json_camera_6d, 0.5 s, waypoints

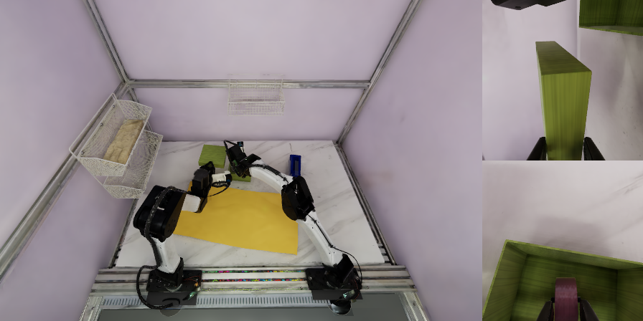R -2 19 1046, -4 -4 100, 100 -6 4, 23. L -148 28 967, 9 -59 80, -5 80 60, 30. Camera 885, 1 -63 -78
{"right": {"position": [-0.002, 0.019, 1.046], "rotation": [-0.054, -0.998, -0.043, 0.998, -0.056, 0.040], "gripper": 0.023}, "left": {"position": [-0.148, 0.028, 0.967], "rotation": [0.994, 0.098, -0.043, -0.053, 0.800, 0.598], "gripper": 0.030}}

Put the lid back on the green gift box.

{"right": {"position": [-0.002, 0.016, 1.042], "rotation": [-0.055, -0.998, -0.042, 0.998, -0.056, 0.039], "gripper": 0.032}, "left": {"position": [-0.148, 0.027, 0.967], "rotation": [0.994, 0.098, -0.043, -0.053, 0.800, 0.598], "gripper": 0.026}}
